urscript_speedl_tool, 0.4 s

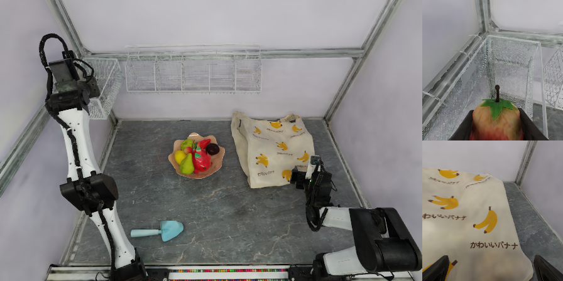R 394 794 487, 23 35 91, 97 -12 -20, 96. L -451 490 659, -32 40 86, 94 5 33, 44. Camera 891, 0 78 63, 100 1 0

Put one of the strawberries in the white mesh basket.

speedl(in_tool([0.000, 0.000, 0.000, 0.00, 0.00, 0.00]), a=5) # right
rq_move(1) # right
speedl(in_tool([0.009, -0.001, -0.009, 0.00, 0.01, 0.00]), a=5) # left
rq_move(100) # left
